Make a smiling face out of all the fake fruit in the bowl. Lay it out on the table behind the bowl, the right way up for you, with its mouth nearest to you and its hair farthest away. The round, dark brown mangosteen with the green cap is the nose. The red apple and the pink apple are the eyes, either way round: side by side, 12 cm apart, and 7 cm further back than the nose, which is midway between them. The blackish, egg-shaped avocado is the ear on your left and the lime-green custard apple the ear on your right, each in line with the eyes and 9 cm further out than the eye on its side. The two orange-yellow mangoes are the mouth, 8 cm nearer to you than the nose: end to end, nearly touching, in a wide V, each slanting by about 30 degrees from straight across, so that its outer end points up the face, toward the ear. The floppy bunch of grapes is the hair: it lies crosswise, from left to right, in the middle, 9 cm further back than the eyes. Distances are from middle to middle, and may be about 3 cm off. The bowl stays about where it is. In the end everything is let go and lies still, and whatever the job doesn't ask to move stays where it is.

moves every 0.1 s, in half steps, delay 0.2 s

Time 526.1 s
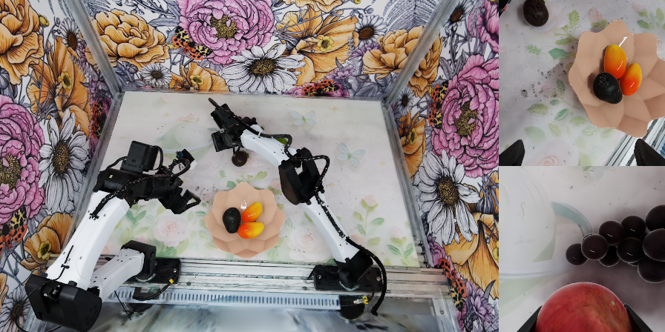C559 R483737421476585546593506537061 L464697348558578526563478426092

R492506504504504498523
R492506504504504498523
R494506504504502500519
R496504504
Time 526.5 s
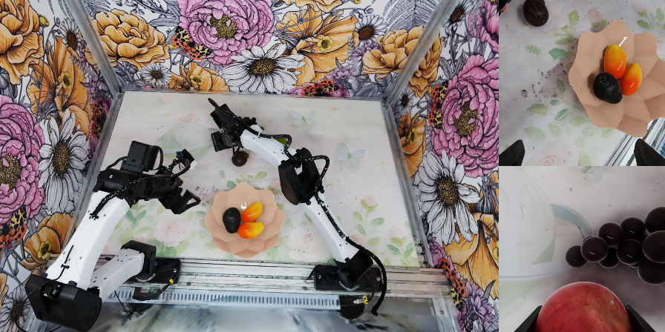C559 R483737422477585547593505536083 L464697348558578526563478426092

R498500506
R502502504
hold
R502504500
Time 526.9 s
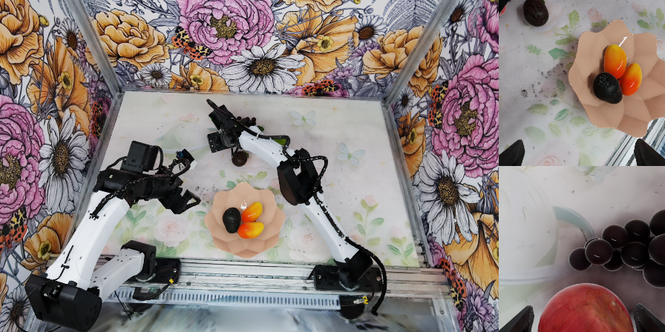C559 R482737422477584549593505536083 L464697348558578526563478426092

R506476494
R509448488
R523406473
R532360460498496502500
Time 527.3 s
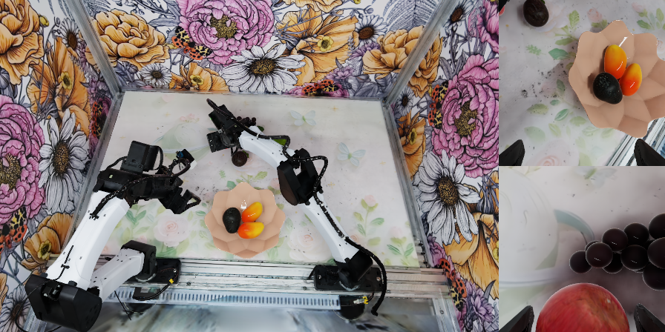C559 R482737422477585548593505536083 L464697348558577526563478426092

R563346429500492508500
R590350404503488514500
R607378383503484518500
R601396397507484524500
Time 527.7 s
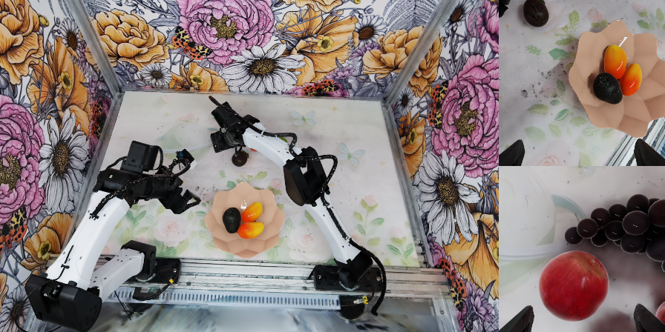C559 R492727410480588543593503537083 L464697348558577526563478426092

R596414406507482524505
R592424402507480524505
R591428396505478522500 L524508501494498508500
R593428390505478522500 L548516500491498518500
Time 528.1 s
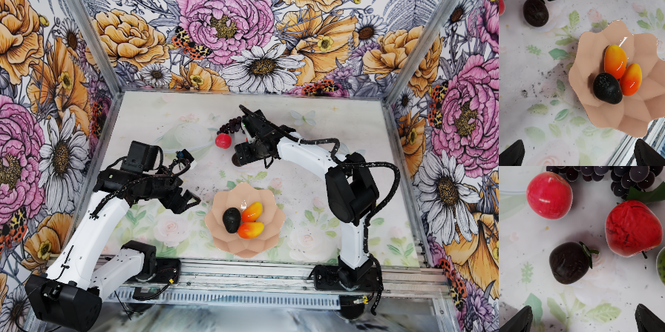C559 R514716390472587541591510541087 L464698348558578526563478426092

R595430386505478522500 L584530502483494533494
R597438381503478520500 L599534516482484543494
R598448373499476518500 L616532531482474553491
R600458367495474514500 L622530539486470555494
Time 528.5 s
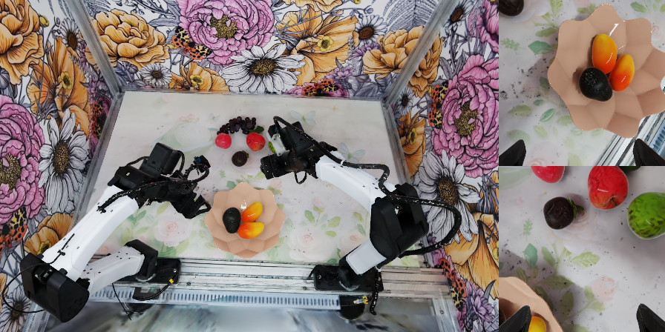C559 R530708376463583542588516545087 L476703344548587512560478423087

R598468361491472512506 L620528535488468555491
R594474358488472511506 L607530525486470555494
R576484366486470511500 L579530514486474553494
R558492375486470511500 L554526506486478549500
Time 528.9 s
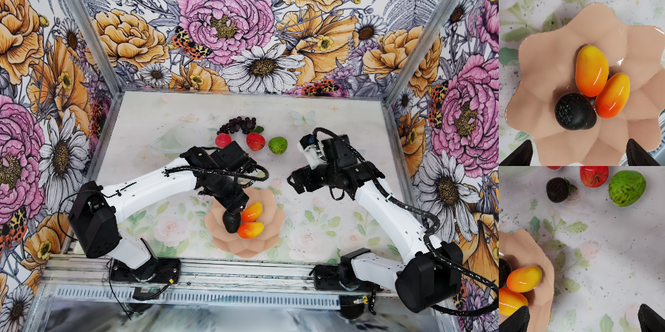C559 R549699361457579543585520548092 L501710348523597505569487428076

R527500399484470511500 L520516497490484539500
R508504416486472511500 L500508492491488532500
R489502438490476510500 L480504491495492526500
R482496455494480510500 L476500493497494520500
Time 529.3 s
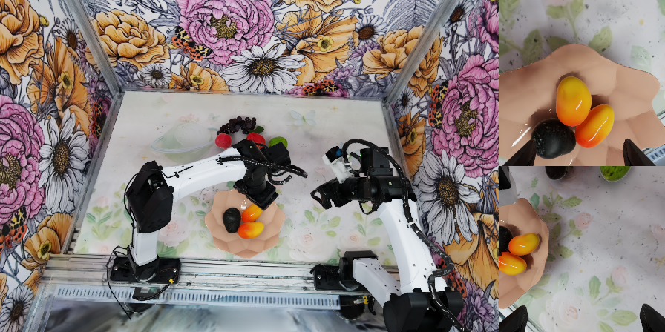C559 R560698350454581538583522552093 L513714349508600500575494434073

R480492465496486510500 L474502493499496518500
R483492471496490510500 L478502495499498516500
R483492475496492510500 L482502497501498514500
R483492477498492510500 L482502497501498512500
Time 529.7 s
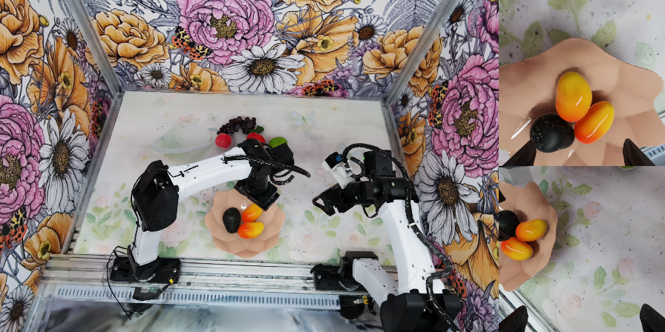C559 R560698347453581534580523555093 L512714349505600499576495436073

R485492481498494510500 L486502497500498510500
R489496486498496506500 L488502499498500508500
R496500492 L494500500
hold
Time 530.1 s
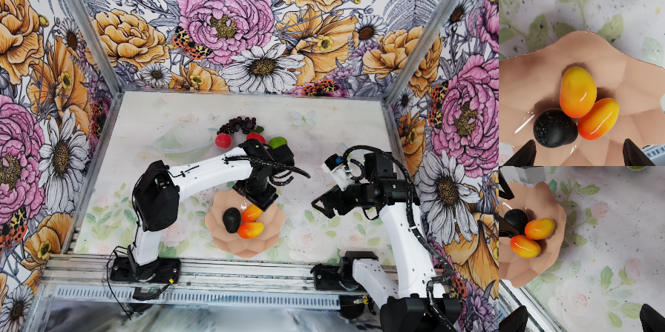C559 R558697345448579533577526558093 L510714349501600499577499436073

hold
hold
hold
hold
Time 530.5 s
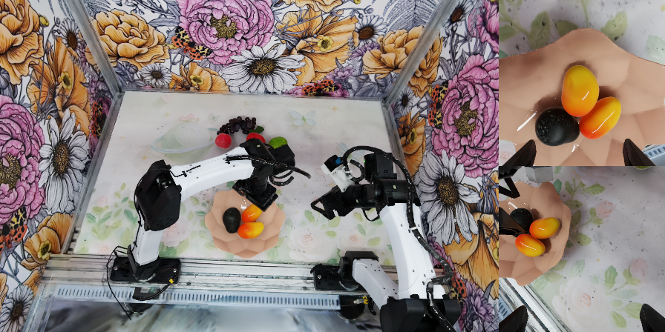C559 R558697344448579532577528558093 L510714349500600499577500436073

L498528500
L496558500
L492596498
L494616500
L506604506504500494500
L514590509506500492500
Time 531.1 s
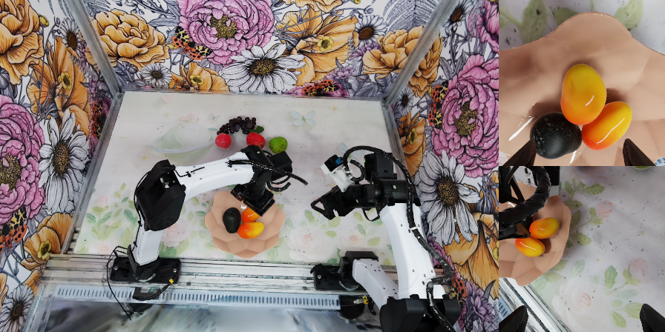C559 R558697344448579532577528558093 L507725347496600497577501436073

L519568511506500492500
L514552509506500492500
L508534508504500494500
L502522504
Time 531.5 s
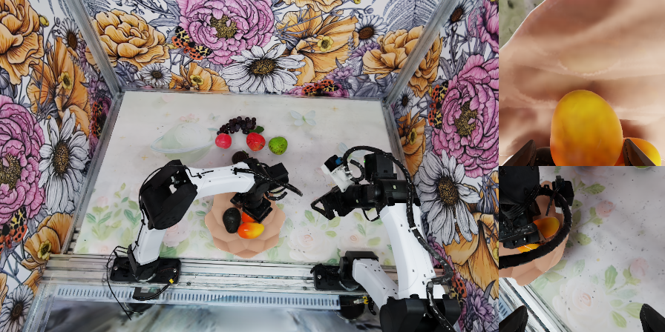C559 R558697344448579532577528558093 L508737348498600498577500436073

L500516502
L498514500
L494514498500500502460
L494512498498500502460
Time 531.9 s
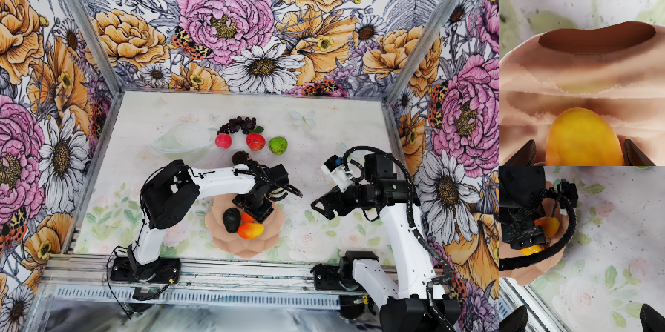C559 R558697344448579532577528558093 L509738348500600499577500436063

L496508498498500502471
L496506498500500500474
L496506498500500500474
L496506498498500502474
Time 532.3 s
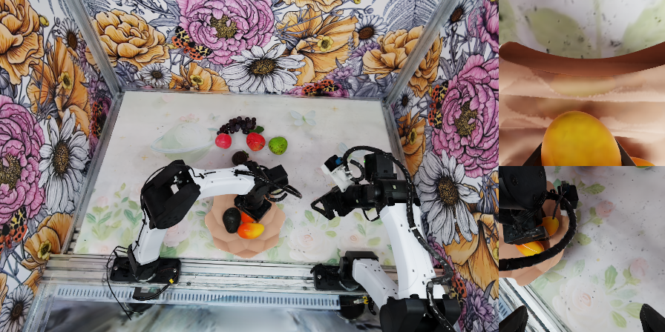C559 R558697344448579532577528558093 L509739348500600499577500436051

L496478498
L496450498
L498404500
L502362502
L502378502
L492414496
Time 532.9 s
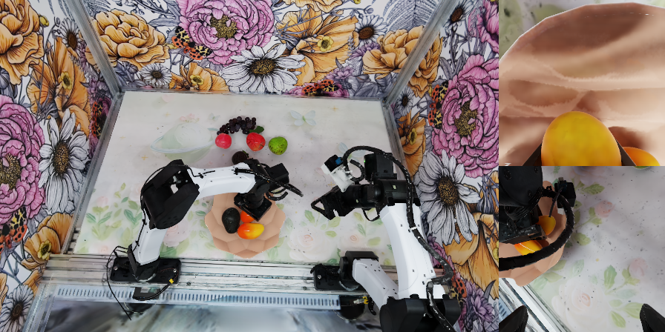C559 R558697344448579532577527558093 L511730349499600499577500436051

L482448491
L486464493
L494464496
L498464500504500494490
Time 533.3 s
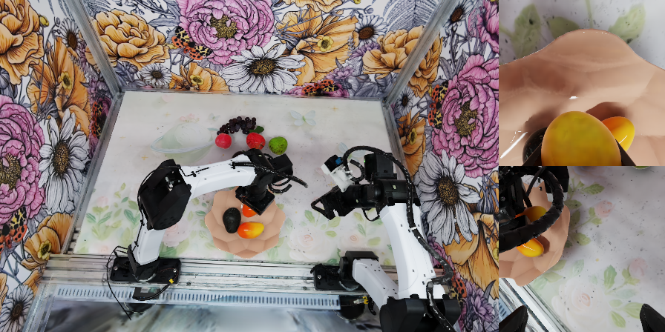C559 R558697344448579532577527558093 L509725348497600498577501436051

L502466502504500494490
L506470504504500492490
L506482504
L502496502
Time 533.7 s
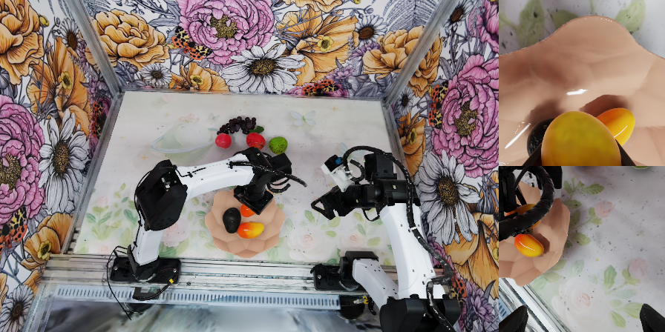C559 R558697344448579532577527558093 L509721348499600499577500436051

hold
L500504500
L500504500
L500504500
L500504500
L498504500
L498504498
L498504498
L498504498
L498504498
L500504496
L498504498
L498504498
L500504498
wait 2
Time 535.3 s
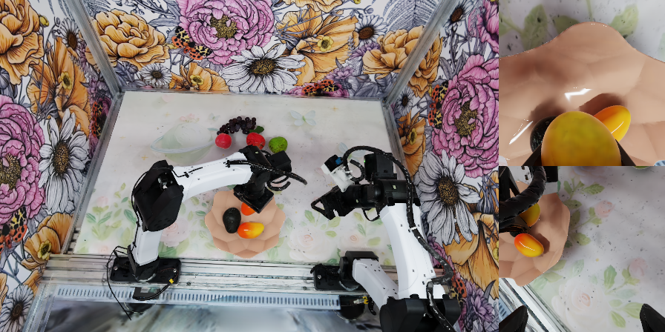C559 R558697344448579532577527558093 L509721348500600499577500436051

hold
L491494514498484500490
L479484531496468500490
R482506497500488496500 L466474556494444500490
R466514496500476492500 L459462572494428500490
R442524491499458486495 L458460580494418498490
R430530491501450482495 L454468578490414500490
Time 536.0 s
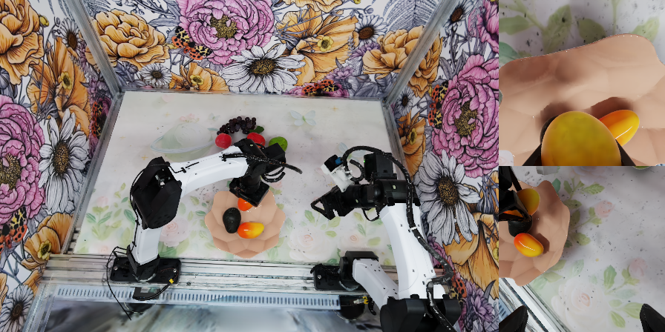C559 R556697344447580530574526562093 L504718356501600497588498453051

R420536494501442478493 L449482574486412503490
R416536496505438476500 L451492574484412503490
R412532500509436476493 L451508572484412503490
R410522504513434479495 L453518572486410503490
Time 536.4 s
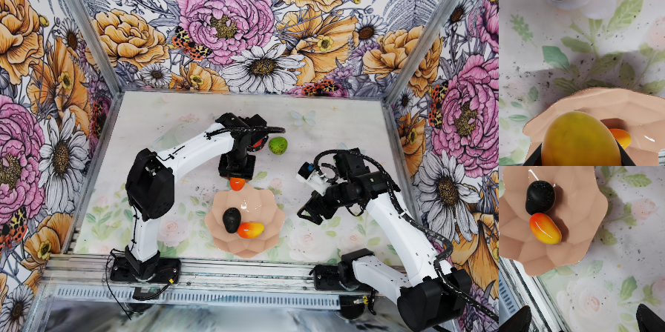C559 R541706339451587505550524583084 L494713372505600495600495501051

R406516508515432481493 L461544564486410503490
R406520506513430481495 L471564557486410501490
R412520502511434481494 L486586541488410501490
R420518500511438483500 L497604528488410499490
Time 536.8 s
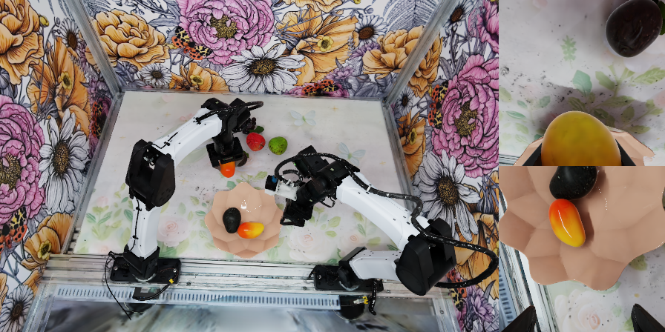C559 R526712338462592490519518596075 L486718382507599492590497544051

R438512501509448488500 L507606516488416499490
R452508498507456488500 L513600513492420498490
R474504497506470490500 L515578515496436498490
R486500493504478492500 L515562513498448498490
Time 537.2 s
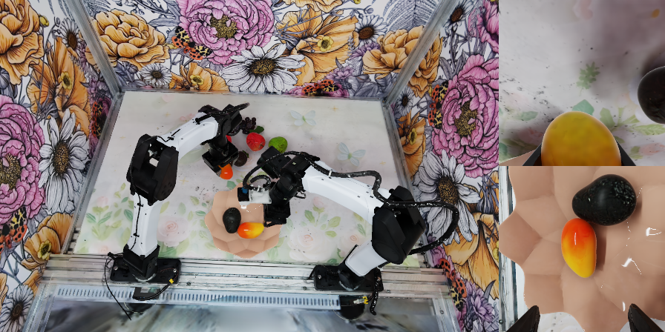C559 R516716339470594485497515599073 L485731383510599489570501572051

R498496492502486494500 L513552511498466498490
R500494494500492494500 L508550508498478498490
R500494496500494496500 L504540504496486500490
R500496494498496496500 L502530502496490500490
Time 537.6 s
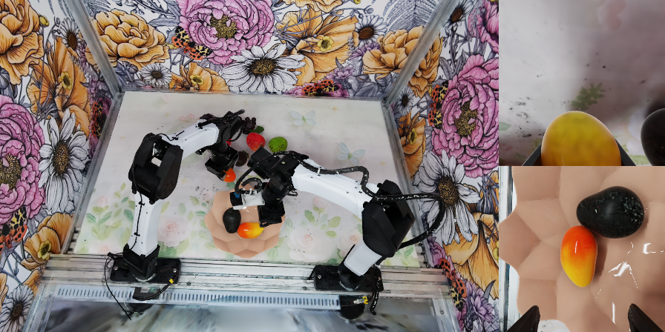C559 R514716338473595484489513599073 L486737385513599492555500584051

R502496494498496496500 L502522500496494500490
R500496494498496496500 L500520498496494502490
R500496494 L498518496496496502490
R500496496 L498518496494496502490
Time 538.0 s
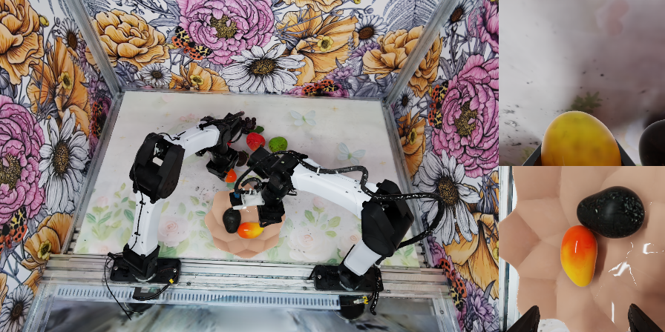C559 R514716338474595484489514598073 L486739385514599493553499585051

L498518494494496502490
L498512496
L498506498
L500506498
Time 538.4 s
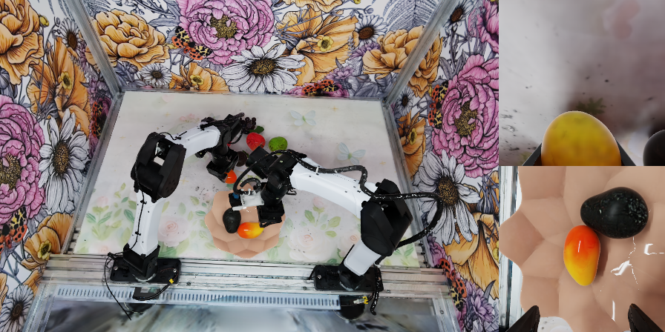C559 R514715338475595483488514598073 L486740385513599492551500586051

L500504498
L500504498
L500504498
L500504498
R492518498498492494500 L500504498500502502521
R484536495495484488500 L500502498500502502521
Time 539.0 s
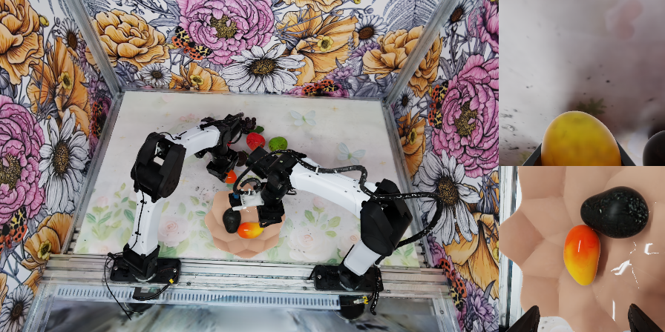C559 R514715338475595483488514598073 L486740385513599491551500586051

R475566487493474480500 L500502498498502500517
R473582481491470476500 L502492500
R479584481495478484500 L502456502
R483580485500488492500 L500428504
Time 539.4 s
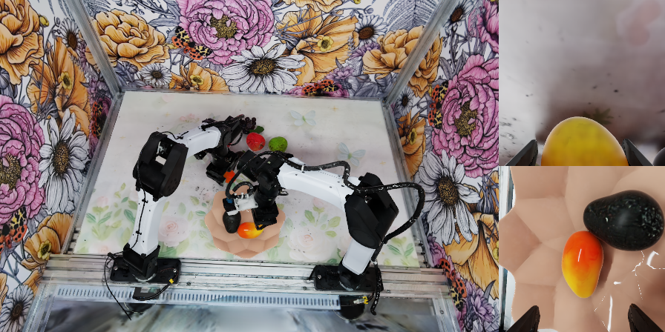C559 R510724336486596477479520596073 L486743384512599489551503586070

R491562488 L498396506510512498500
R496556490 L498372508518524495500
R500548490 L488372491530544493500
R502542492 L479382479540562490500
